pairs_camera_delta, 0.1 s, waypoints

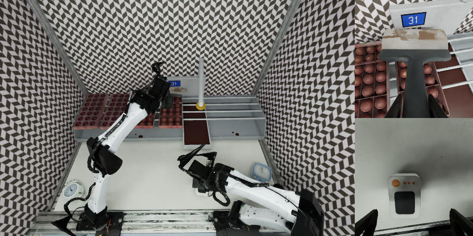R 139 299 760, 6 37 93, 99 10 -11, 92. L -61 -88 845, 15 -14 98, 98 12 -14, 34. Camera 879, -1 -64 -77

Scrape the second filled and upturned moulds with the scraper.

R: position x=+1 y=+0 z=+1 rotation rx=-0.2 ry=+0.1 rz=+0.0 grip=+1 | L: position x=-3 y=+3 z=+8 rotation rx=-1.0 ry=-1.4 rz=+0.7 grip=-34
